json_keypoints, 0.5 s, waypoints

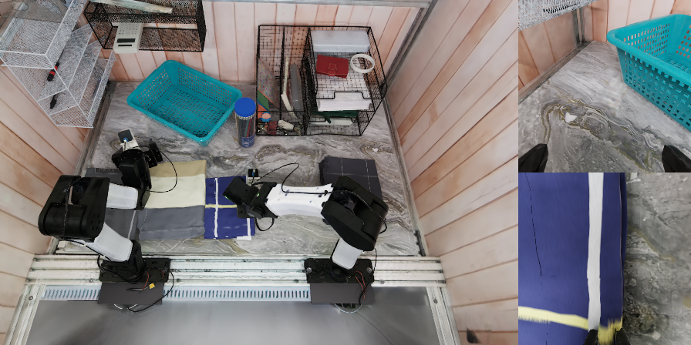R 196 -36 21, 35 13 -93, 7 -99 -11, 9. L 381 343 94, 90 33 -30, 35 -94 1, 87. Camera -169 -47 950, 47 -1 -88, 0 -100 2
{"right": {"points": [154.4, -51.5, 132.4, 194.9, -21.6, 22.6, 197.0, -50.2, 19.3]}, "left": {"points": [272.9, 303.6, 129.6, 399.0, 292.7, 94.6, 362.1, 392.8, 93.1]}}

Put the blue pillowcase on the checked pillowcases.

{"right": {"points": [158.7, -102.9, 232.3, 197.9, -87.5, 119.5, 198.1, -107.4, 118.6]}, "left": {"points": [272.9, 303.6, 129.6, 399.1, 292.7, 94.7, 362.1, 392.8, 93.2]}}
